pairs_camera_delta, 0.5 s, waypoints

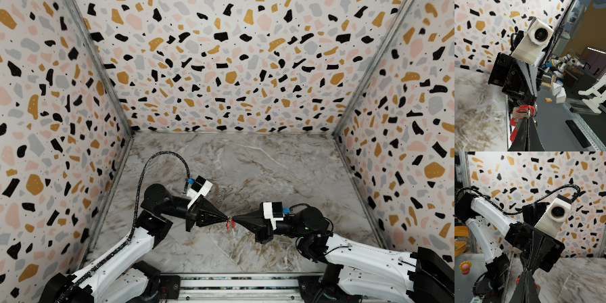R 28 184 591, -97 -18 -16, 5 -80 60, 1. L -13 185 603, 97 18 -19, -25 41 -88, 2. Camera 875, 2 -64 -76

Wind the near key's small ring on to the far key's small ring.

R: position x=+2 y=-6 z=-9 rotation rx=+0.6 ry=-7.6 rz=+7.7 grip=-1 | L: position x=+1 y=-13 z=-15 rotation rx=+2.9 ry=+1.6 rz=-0.9 grip=-2
